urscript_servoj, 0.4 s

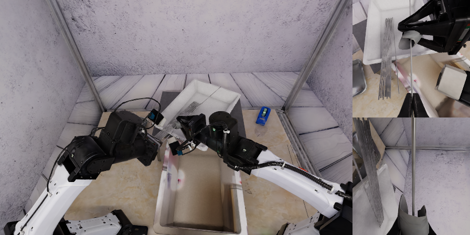R joints 55 86 81 -5 3 -89, 292 86 379, 63 76 -18, 11 14 98, 21. L joints -40 60 92 -72 -3 -1, 196 152 376, 61 -46 -65, -61 -79 -1, 2. Camera -150 43 883, 67 9 -74, 9 -100 -4
servoj([0.9626, 1.5082, 1.4105, -0.0890, 0.0516, -1.5602]) # right
rq_move(199) # right
servoj([-0.6998, 1.0426, 1.5989, -1.2594, -0.0479, -0.0214]) # left
rq_move(251) # left

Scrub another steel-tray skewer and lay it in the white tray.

servoj([0.8073, 1.5130, 1.4165, -0.0782, -0.0909, -1.5860]) # right
rq_move(207) # right
servoj([-0.7010, 1.0426, 1.6067, -1.2778, -0.0151, -0.0089]) # left
rq_move(255) # left
